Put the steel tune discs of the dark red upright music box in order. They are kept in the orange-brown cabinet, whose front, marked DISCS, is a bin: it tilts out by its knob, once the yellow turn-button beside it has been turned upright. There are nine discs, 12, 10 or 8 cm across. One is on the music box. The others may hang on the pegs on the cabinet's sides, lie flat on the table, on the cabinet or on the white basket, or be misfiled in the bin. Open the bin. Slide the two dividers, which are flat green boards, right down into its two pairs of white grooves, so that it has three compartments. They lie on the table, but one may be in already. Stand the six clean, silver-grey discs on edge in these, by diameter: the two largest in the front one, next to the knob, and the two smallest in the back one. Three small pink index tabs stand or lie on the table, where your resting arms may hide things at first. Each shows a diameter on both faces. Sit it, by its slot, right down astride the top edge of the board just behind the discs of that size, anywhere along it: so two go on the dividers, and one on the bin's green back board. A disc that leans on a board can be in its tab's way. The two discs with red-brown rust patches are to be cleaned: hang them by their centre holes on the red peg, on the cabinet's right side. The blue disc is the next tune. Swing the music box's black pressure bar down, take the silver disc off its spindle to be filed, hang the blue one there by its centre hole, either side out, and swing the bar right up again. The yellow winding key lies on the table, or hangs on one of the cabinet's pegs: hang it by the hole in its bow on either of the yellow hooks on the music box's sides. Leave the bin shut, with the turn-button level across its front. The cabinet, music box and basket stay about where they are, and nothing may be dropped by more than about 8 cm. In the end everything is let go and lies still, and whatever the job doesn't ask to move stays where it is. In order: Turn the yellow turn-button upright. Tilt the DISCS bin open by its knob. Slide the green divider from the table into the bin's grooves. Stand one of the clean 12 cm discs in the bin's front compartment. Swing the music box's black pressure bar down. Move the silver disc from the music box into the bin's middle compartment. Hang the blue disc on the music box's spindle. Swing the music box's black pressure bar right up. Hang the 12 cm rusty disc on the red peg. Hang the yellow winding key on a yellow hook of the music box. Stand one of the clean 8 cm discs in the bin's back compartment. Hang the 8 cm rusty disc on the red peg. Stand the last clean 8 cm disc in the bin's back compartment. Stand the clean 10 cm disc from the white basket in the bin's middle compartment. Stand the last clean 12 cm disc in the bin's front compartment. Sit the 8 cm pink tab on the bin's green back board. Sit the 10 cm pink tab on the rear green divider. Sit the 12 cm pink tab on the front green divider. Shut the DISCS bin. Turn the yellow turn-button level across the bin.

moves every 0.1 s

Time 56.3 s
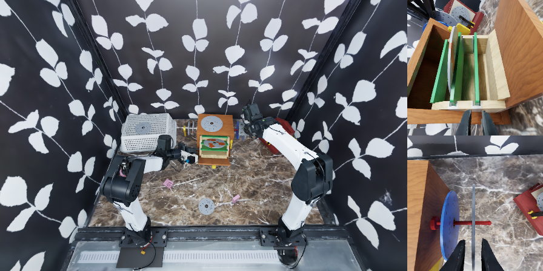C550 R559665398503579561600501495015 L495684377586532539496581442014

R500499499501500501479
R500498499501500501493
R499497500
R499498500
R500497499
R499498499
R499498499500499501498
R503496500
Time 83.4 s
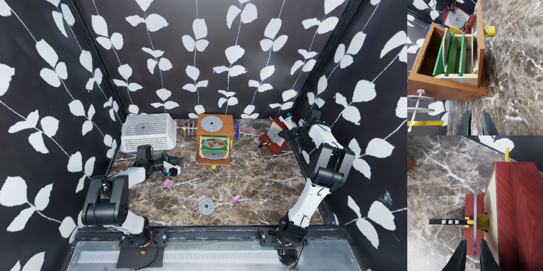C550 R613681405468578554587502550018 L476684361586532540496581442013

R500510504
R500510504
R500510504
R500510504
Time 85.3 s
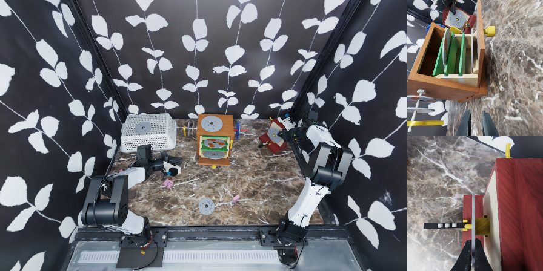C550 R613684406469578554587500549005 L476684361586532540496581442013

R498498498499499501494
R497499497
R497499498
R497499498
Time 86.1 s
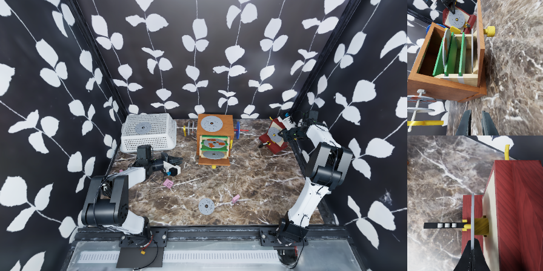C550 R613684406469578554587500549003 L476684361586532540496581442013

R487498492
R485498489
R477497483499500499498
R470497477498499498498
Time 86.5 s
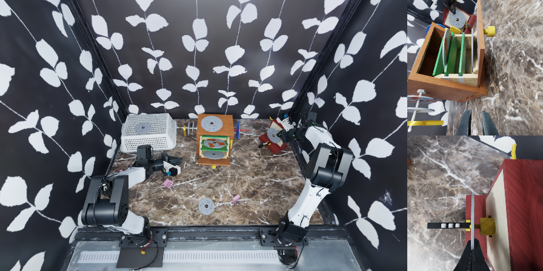C550 R610684404470578554587500550003 L476684361586532540496581442013

R468491471497497495499
R471484470498496492498
R474472468500495487498
R471470462500493484498
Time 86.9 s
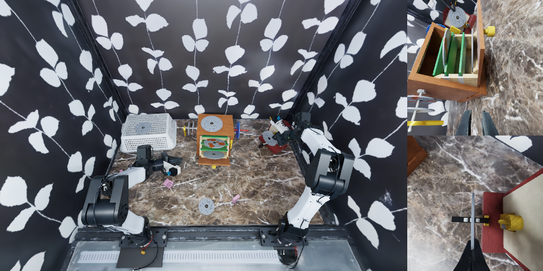C550 R601680397473582551584493554003 L476684361586532540496581442013

R466467456500491481498
R463465452500490478499
R461467449500491476498
R460470447501492475498
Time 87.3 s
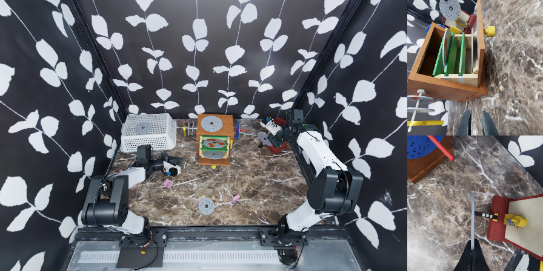C550 R586667385484584552573475564003 L476684361586532540496581442013

R460477447502495475499
R461482448503498474498
R459487451506500475499
R459489454508501476499
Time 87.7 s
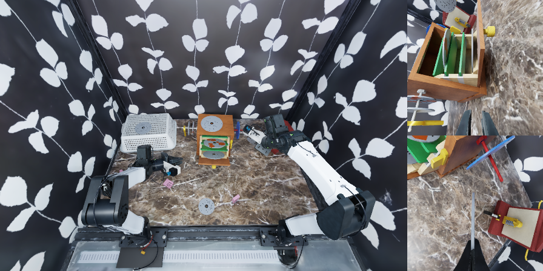C550 R566659370496583556554455571003 L476684361586532540496581442013

R456493460511500477498
R454494467514499478499
R450498475517496480499
R448502482518494481499
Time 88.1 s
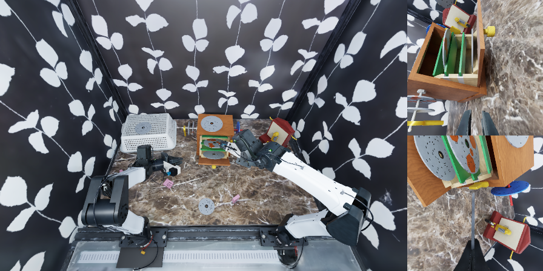C550 R544657358503575566532437571003 L476684361586532540496581442013

R451509490517493482499
R453511496517493484499
R462509500517494488499
R468506501516494490499
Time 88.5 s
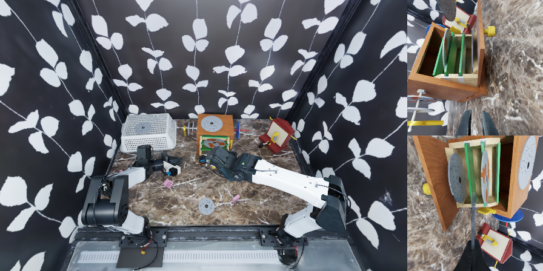C550 R527662354504566575512426566003 L476684361586532540496581442013

R478504502513495492499
R483502502510496494499
R492501502508499496499
R498500501506500497499
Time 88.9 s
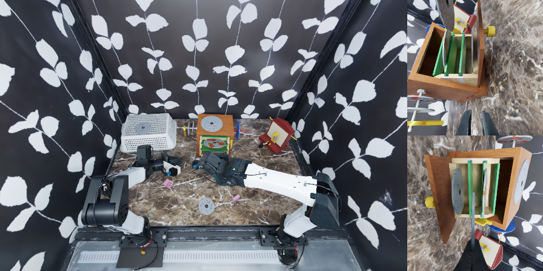C550 R520663354503561579504421561003 L476684361586532540496581442013

R503499501505502498499
R504500500504502498499
R504501500504502498499
R504501500503502499499
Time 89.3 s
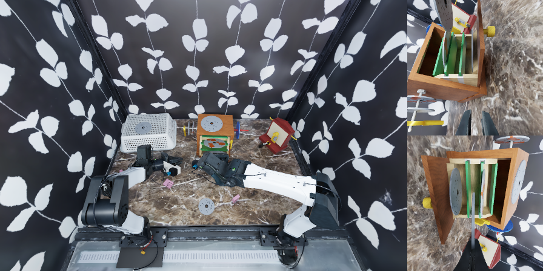C550 R520663355503559580504420559003 L476684361586532540496581442013

R504501499502501499499
R503500500
R502499500
R501498500
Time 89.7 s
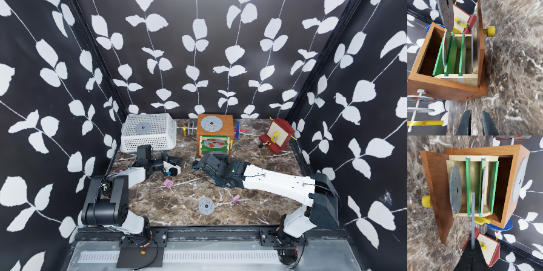C550 R521664355505558581503419558003 L476684361586532540496581442013

R500497499
R500497499
R500498499
R501498499
R501498500
R501498500
R501498500
R500500501
R499502503501500501499
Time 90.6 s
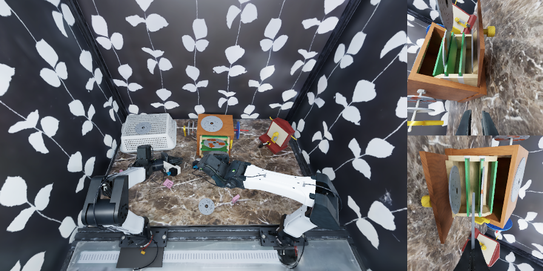C550 R521663355505558581503418558003 L476684361586532540496581442013

R498506506
R497508508
R498510511
R498512513
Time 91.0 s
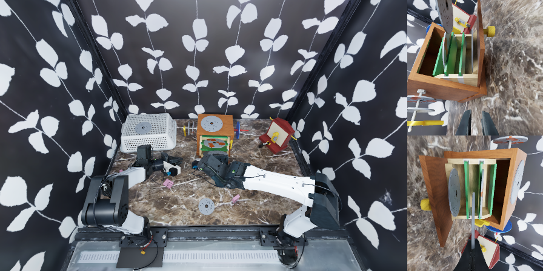C550 R520664356503557582504418557003 L476684361586532540496581442013

R499515516
R498517516
R496519516
R496521515
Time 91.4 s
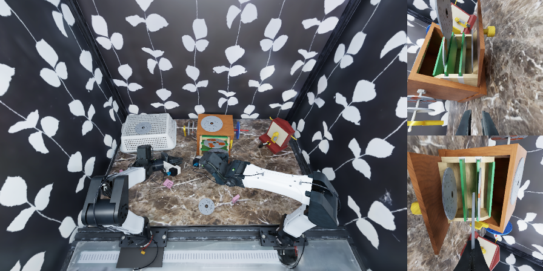C550 R521666359504556583505417555003 L476684361586532540496581442013

R496522516
R496522516
R496521516
R496521515
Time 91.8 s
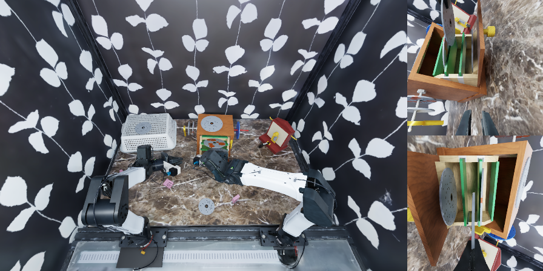C550 R521669363504556583504417556003 L476684361586532540496581442013

R495521516
R495521516
R495523519
R496524521
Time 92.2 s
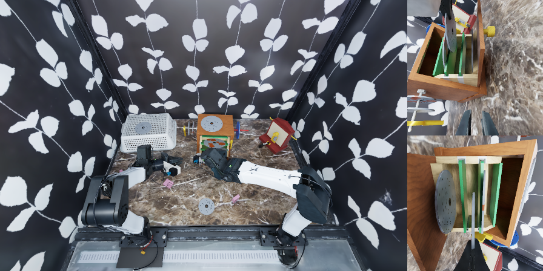C550 R521672368504556583504417556003 L476684361586532540496581442013

R497526523
R498526523
R497524521
R497522518
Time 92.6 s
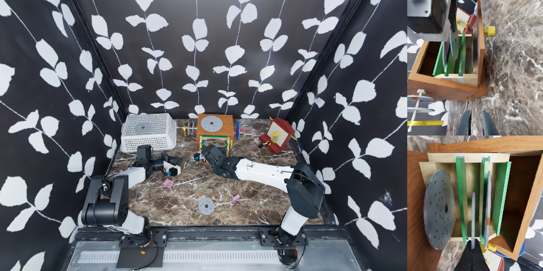C550 R521677373505556583504417556003 L476684361586532540496581442013

R497520516
R497519514498499500499
R498518510
R497516507
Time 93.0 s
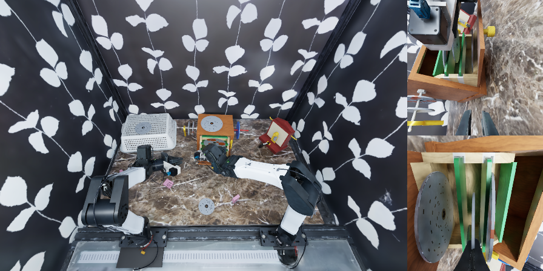C550 R521679376505556583504417556003 L476684361586532540496581442013

R497513505
R497512505
R498512505
R498512505
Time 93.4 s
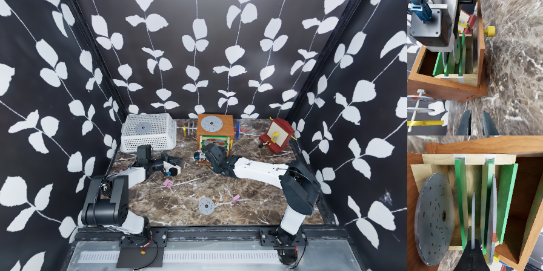C550 R521680377505556582504417556003 L476684361586532540496581442013

R498511504
R498506502
R498501501
R499498501
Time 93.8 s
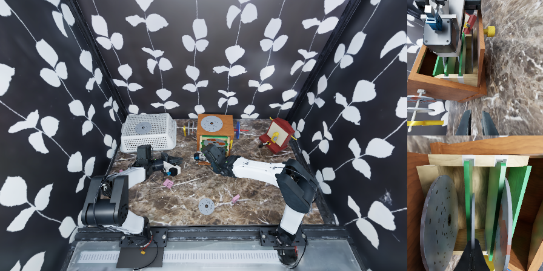C550 R521682377504558581503418558003 L476684361586532540496581442013

R500498501
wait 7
R500499500500500500514
R501500499500501499510
R501497495500501499507
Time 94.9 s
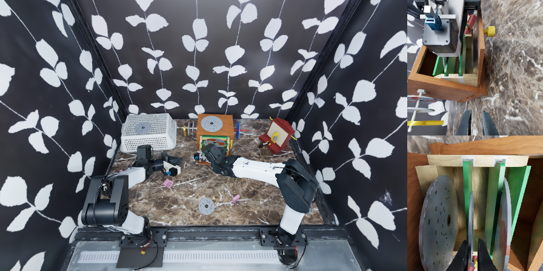C550 R521682377504558581504418558013 L476684361586532540496581442013

R501495490
R502491483
R504486477499502499500
R501478469499502502500
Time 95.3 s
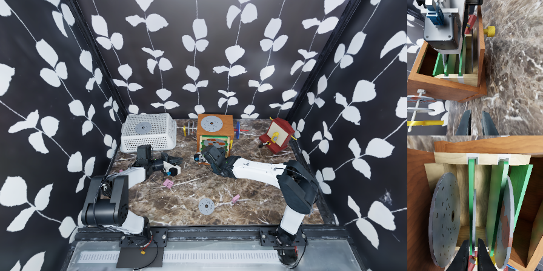C550 R521681374505559581503419559013 L476684361586532540496581442013

R501474465500503505500
R508472473500509513500
R516473483500515520500
R527477498499522527500
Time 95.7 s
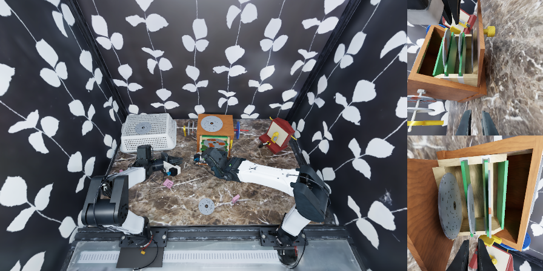C550 R521674367503559581516420558013 L476684361586532540496581442013

R532480507499526532500
R536483515498528535500
R535484516498528537500
R531483515498527539500
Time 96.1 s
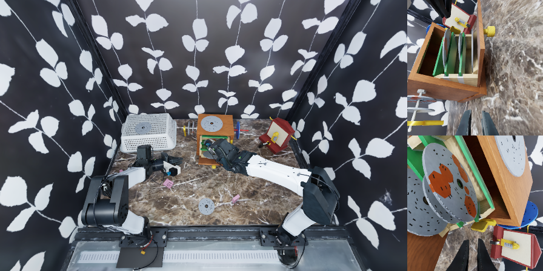C550 R533670373507562578555432548013 L476684361586532540496581442013

R528481514499526540500
R527480514499526540500
R527481514499526540500
R527481515499526539500
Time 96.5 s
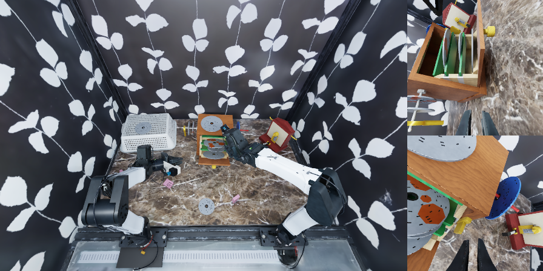C550 R544666380506564576586458528013 L476684361586532540496581442013

R527482514499526539500
R525482513500523535500
R523483511500521532500
R516485507500515525500
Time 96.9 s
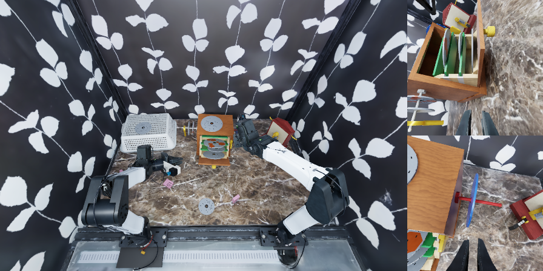C550 R553663387505566575599487505013 L476684361586532540496581442013

R512486504501512519500
R504489499500507513500
R500492497500503508500
R499493496500501505500
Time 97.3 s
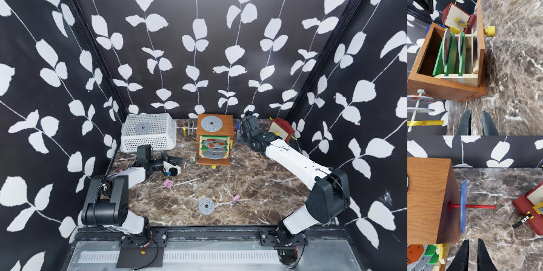C550 R555661388503567574600498497013 L476684361586532540496581442013

R499494496500501503500
R500494496
R500494496
R500494497
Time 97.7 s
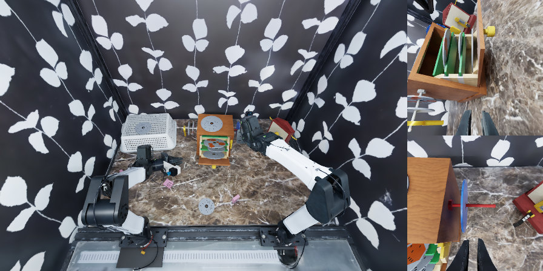C550 R555661388503567574600500496013 L476684361586532540496581442013

R500494497
R500495498
R499497499
hold
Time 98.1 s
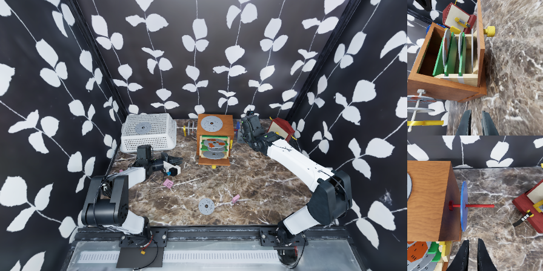C550 R555659387502567575600501496013 L476684361586532540496581442013

hold
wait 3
R497502504500500500508
R494503507501501500508
R488506513501500500505
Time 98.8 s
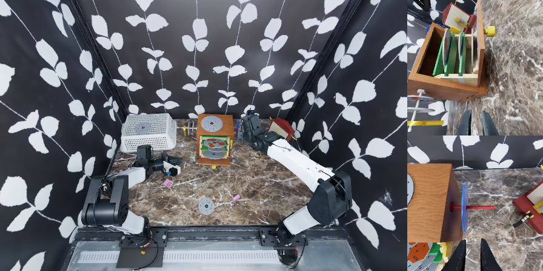C550 R555658388502566575600502496019 L476684361586532540496581442013

R483512518
R485518521
R490519520
R496518519
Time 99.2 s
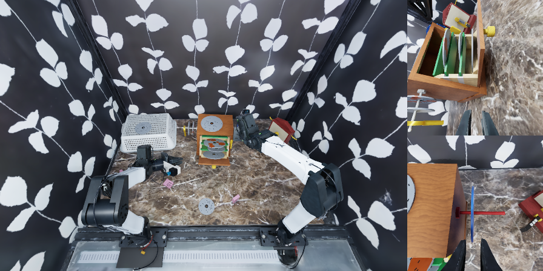C550 R551662392502567574600502496019 L476684361586532540496581442013

R498515520
R499516520
R500518520500500499500
R501515516
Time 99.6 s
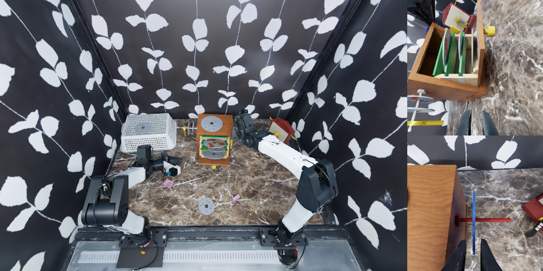C550 R551665396502566575600502495019 L476684361586532540496581442013

R499511511
R499507508
R499506506
R499506506
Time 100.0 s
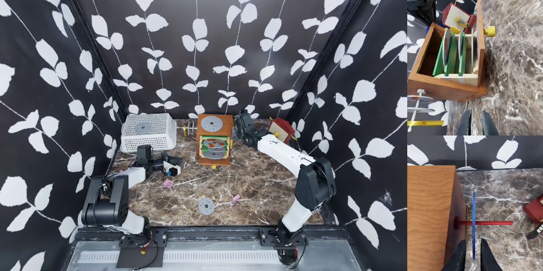C550 R551666397502567575600502495019 L476684361586532540496581442013

R499507506
R499507505
R500505503
R500502501
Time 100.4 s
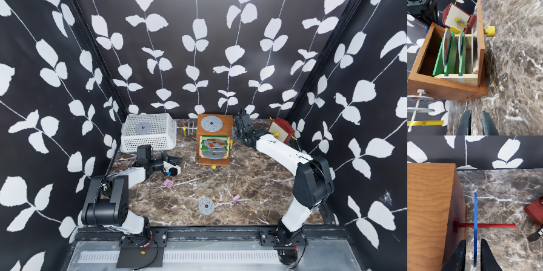C550 R551668399502567574600501496019 L476684361586532540496581442013

hold
hold
R500500500500501500481
R500500500500501500481
